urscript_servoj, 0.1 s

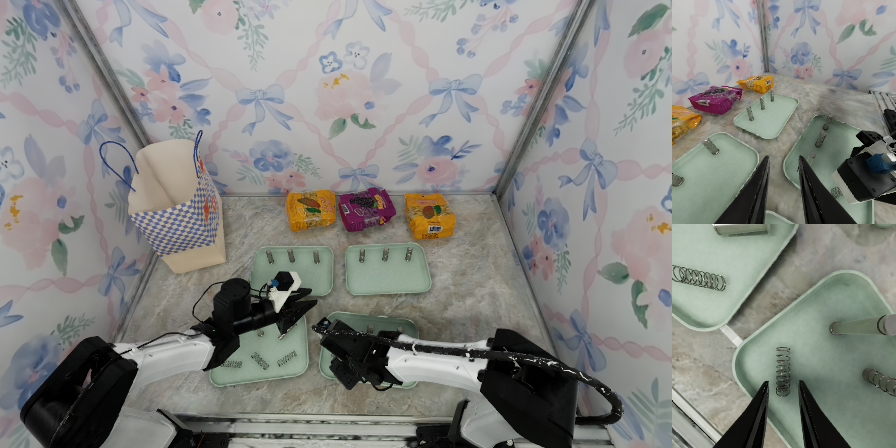R joints 59 83 39 -23 7 13, 172 -57 33, 29 27 -92, 69 -72 0, 31. L joints -33 84 29 38 30 8, 284 21 151, 42 -87 -25, -90 -44 2, 30. Camera -103 -56 878, 64 1 -76, -3 -100 -3
servoj([1.0284, 1.4538, 0.6834, -0.3943, 0.1216, 0.2336]) # right
rq_move(170) # right
servoj([-0.5725, 1.4613, 0.5103, 0.6626, 0.5229, 0.1452]) # left
rq_move(173) # left

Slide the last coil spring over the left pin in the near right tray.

servoj([1.0270, 1.4826, 0.6546, -0.3382, 0.1203, 0.2341]) # right
rq_move(171) # right
rq_move(170) # left
